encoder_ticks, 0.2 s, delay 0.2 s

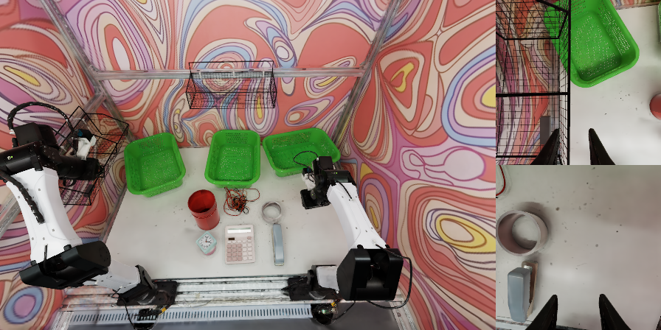R joints -1 76 67 -68 -2 -11, 266 -304 169, 24 5 -97, 17 -99 -1, 40. L joints 27 88 116 -86 10 29, 303 431 360, 55 9 -83, -3 -99 -12, 27. Camera -122 -65 881, 64 0 -77, -2 -100 -1
2038,2915,2812,1279,2020,1927,40,2360,3048,3371,1072,2166,2382,27

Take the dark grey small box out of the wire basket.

2038,2915,2812,1279,2020,1927,40,2391,3100,3422,1079,2083,2489,28
